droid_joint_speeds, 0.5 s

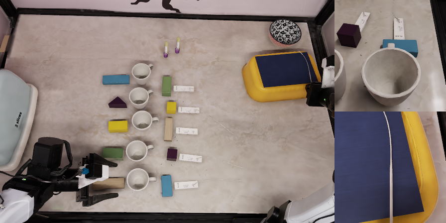R joints -30 103 57 -3 -20 -21, 410 -489 76, 70 -4 -71, -6 -100 0, 21. L joints -14 59 10 -10 61 54, 133 123 75, 5 -90 -43, -100 -6 1, 71. Camera -5 3 852, 40 -4 -92, -2 -100 3

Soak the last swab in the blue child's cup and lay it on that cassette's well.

[0.00, 0.00, 0.00, 0.00, 0.00, 0.00, 1.00, 0.00, 0.00, 0.00, 0.00, 0.00, 0.00, 0.16]
